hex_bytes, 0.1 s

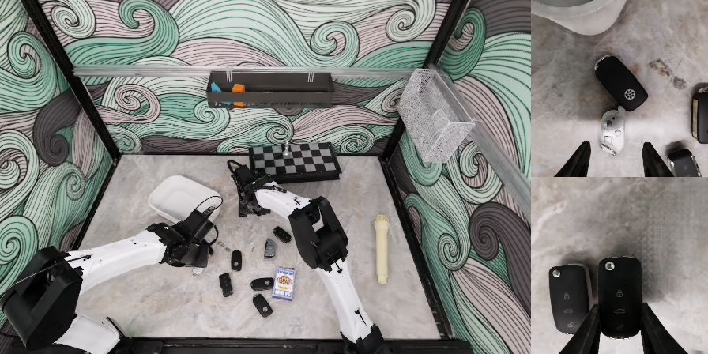R -32 857 583, -2 91 42, 100 3 -1, 32. L -203 828 381, 4 95 30, 100 -3 -4, 46. Camera 887, 0 76 65, 100 0 0

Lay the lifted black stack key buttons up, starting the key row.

800800800800800800FFF80080080080080080085F
